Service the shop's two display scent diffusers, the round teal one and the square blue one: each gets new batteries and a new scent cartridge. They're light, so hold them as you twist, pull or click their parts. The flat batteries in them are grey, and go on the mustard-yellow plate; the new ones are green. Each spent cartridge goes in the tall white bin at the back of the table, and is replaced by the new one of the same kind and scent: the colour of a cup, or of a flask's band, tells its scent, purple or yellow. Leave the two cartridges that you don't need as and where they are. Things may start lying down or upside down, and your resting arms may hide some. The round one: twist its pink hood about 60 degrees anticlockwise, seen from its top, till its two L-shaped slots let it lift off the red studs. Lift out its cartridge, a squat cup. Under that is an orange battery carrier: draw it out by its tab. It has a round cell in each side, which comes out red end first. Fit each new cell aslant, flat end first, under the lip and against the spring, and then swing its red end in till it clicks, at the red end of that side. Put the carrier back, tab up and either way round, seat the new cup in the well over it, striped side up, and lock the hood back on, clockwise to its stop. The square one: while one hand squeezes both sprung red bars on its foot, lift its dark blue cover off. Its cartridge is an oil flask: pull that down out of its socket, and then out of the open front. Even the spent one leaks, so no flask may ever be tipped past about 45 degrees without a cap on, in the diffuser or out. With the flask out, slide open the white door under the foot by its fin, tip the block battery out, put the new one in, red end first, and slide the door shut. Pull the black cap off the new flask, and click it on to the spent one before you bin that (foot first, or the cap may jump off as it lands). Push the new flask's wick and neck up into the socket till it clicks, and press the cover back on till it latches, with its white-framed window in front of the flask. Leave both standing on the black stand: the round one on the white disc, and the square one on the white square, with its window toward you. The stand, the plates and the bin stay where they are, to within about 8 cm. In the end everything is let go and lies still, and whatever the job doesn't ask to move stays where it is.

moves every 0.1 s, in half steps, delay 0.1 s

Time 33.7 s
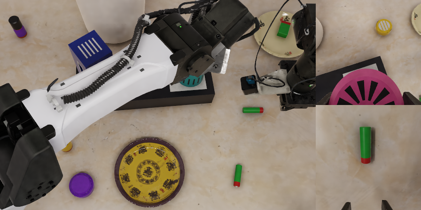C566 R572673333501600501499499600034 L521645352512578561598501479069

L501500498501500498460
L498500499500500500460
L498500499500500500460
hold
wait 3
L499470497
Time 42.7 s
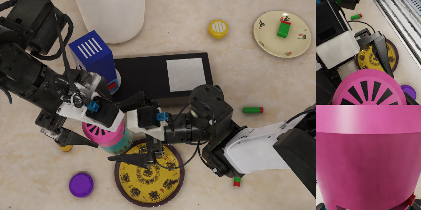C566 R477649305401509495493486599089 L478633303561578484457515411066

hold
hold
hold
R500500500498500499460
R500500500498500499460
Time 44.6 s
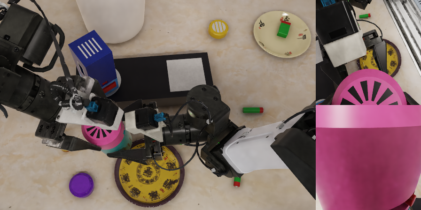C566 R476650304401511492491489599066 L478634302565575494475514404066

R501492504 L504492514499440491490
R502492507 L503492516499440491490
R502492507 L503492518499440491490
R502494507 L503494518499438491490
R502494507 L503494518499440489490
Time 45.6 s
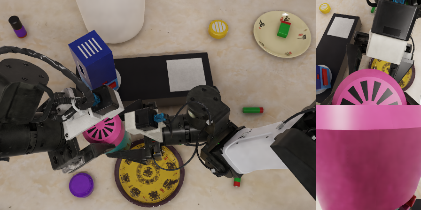C566 R476650304401510493491488599066 L478634302562571533536511407066

R501496504 L498496518502462492490
L497496516504466493490
L498496512504474495490
L496496511506482496490
R499498497 L498490508505488497490
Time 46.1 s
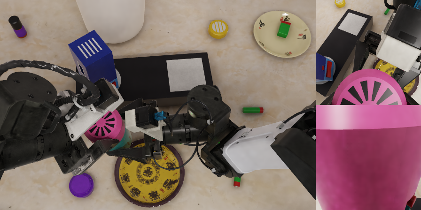C566 R476650305401510494493489599066 L478633303556570544554509416066

R499498496 L498484506505492497490
R499496496 L498480506505494497490
R499496496 L497474503505494497490
R499498496 L497470503505494497490
R499498496 L497466503507496498490
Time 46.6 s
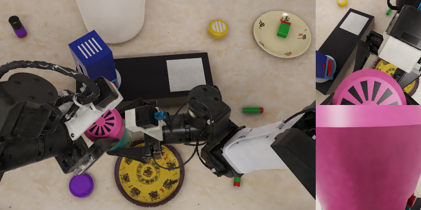C566 R476650305401510495494489599066 L478633303556570544556508417066

R501502496 L497470503507496498490
R501504496 L497476503507496498490
R501504496 L496478505507496498490
R501504496 L496480505507496498490
R501504496 L496480505507496498490
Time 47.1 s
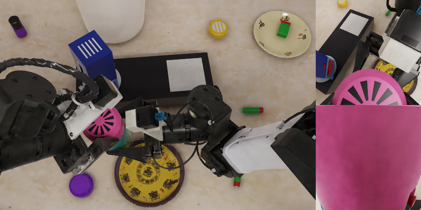C566 R476649305401509494493487599066 L478632303556570544556508417066

L496480505507494498490
L498482506507496498490
L498486508507496498490
L499492508504496499490
R499496496 L499496508
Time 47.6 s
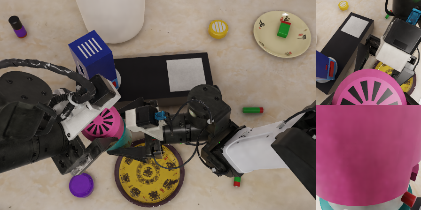C566 R476650305401510495494488599066 L478629303556569545556508418066

R499496496 L500498506
R499498497 L503498505
R499498497 L503498503
L503498503
L503498503
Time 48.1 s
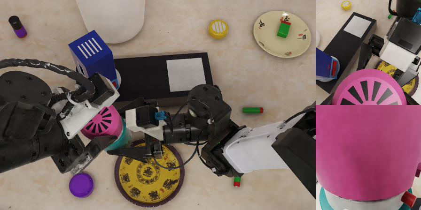C566 R476650305401510495494488599066 L477629303555569547557509419066

L504498501
L504498501
hold
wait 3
L499478496
L498456493
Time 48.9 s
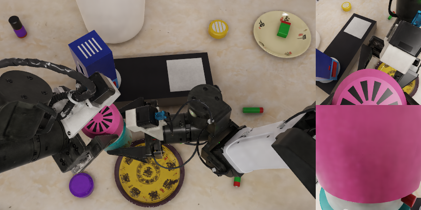C566 R476650305401510495493488599066 L478629304556568547557509419066

L494438487
L490438486
L486472485494500506490
L485506487491498510490
L463528471490498511490
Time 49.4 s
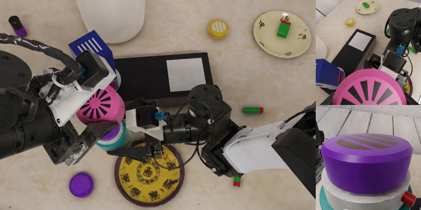C566 R476650305401510494493488599066 L479614303560563550557510419066

L443524456490498511490
L430540475491500510490
L425562498491502510490
L432592522487504513490
L446600524486512512490
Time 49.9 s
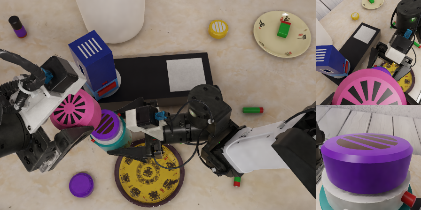C566 R476650305401510494493488599066 L468616302556565552561510421066

L458590524487518508490
L465580529491518503490
L482556515496518501490
R521502492 L483556513497520501490
R544502487 L477558520496518499490
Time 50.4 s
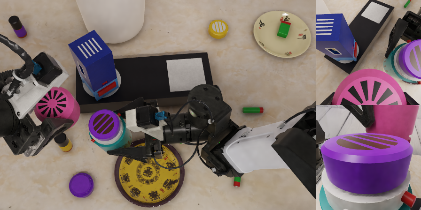C566 R476649305401510494493487599066 L458630310552572546560507421066

R564502479 L465572530494514500490
R551498485 L475562517494514500490
R551496485 L479558514496516499490
R555500480 L475558517496516499490
R569506476 L463570528494512498490
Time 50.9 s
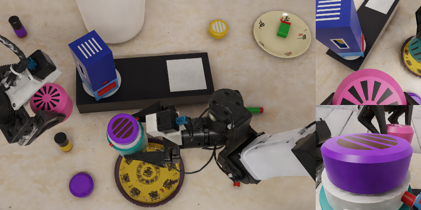C566 R486649303401509495494488599066 L452639317553573543558506419066

R551504481 L475562513492512498490
R549502480 L477560511492514498490
R554504478 L476558515495514496490
R568510472 L465570524492512498490
R550510476 L475554513495512496490
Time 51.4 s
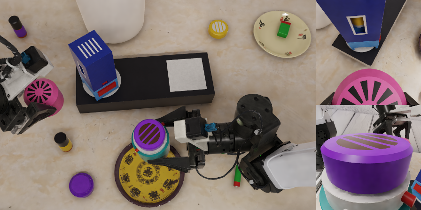C566 R497648300400508496495486599066 L444651325552576540556504418066

R525512481497496497490 L477550513495512496490
R509516486496494494490 L475548517497512495490
R506518489492498493490 L466560527494510494490
R505518491491498495490 L475542517496510494490
R506518494491500495490 L477538520497510495490
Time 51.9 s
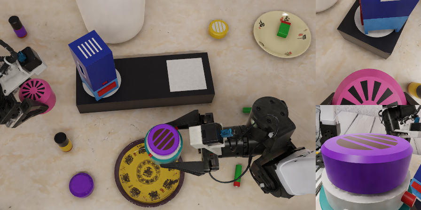C566 R501647298400508495494484598066 L436663332551578535555502416066

R506518496491500495490 L477538520498510493490
R506518496491500495490 L471548524496510492490
R503512499495500496490 L477546513494508494490
R501506498 L489540503496508492490
L500534494496508492490
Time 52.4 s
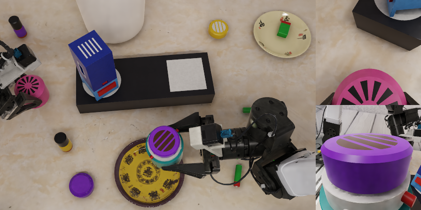C566 R502649298401510495493487599066 L430671338551579534553502415066

L501534490497506491490
L502534486495506490490
L504524482493504489490
L506524477493504489490
L509524473491504489490
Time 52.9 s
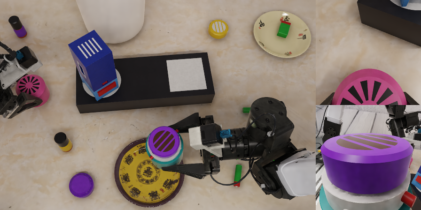C566 R502650298401510494493488599066 L429676341551579534551504414066

L509528472491504489490
L511534468489504490490
L511536466489504490490
L510532463487502489490
L511528461487502489490
